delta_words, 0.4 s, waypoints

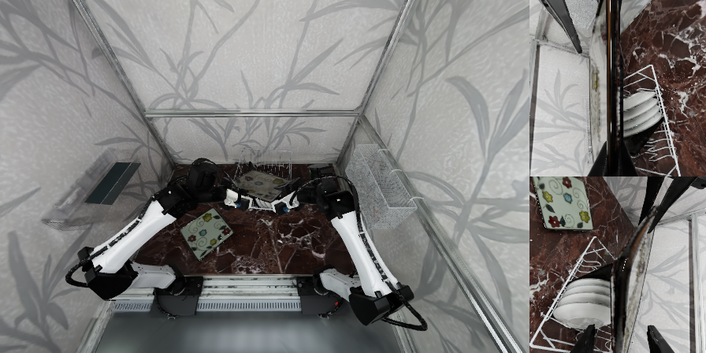R 49 550 378, -76 50 41, -24 -81 54, 42. L -79 547 378, 73 55 40, -20 74 -64, 7. Camera 905, -1 77 64, 100 1 0

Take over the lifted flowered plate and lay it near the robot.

R left 6 down 14 away 14 tipnear 1 cw 2 tipright 1 close 1 L right 2 up 4 away 3 tipaway 1 tipright 1 close 7
